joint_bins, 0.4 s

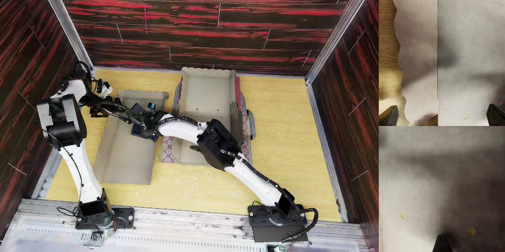R joints 56 150 127 -33 6 65, 360 214 16, 38 40 -83, -8 -88 -47, 0. L joints 13 125 95 -54 24 13, 443 336 48, 18 -38 -90, -6 -92 38, 89. Camera -173 2 889, 54 0 -84, -2 -100 -1

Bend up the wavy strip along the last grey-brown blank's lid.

128 128 128 128 128 128 0 128 129 129 128 128 128 254
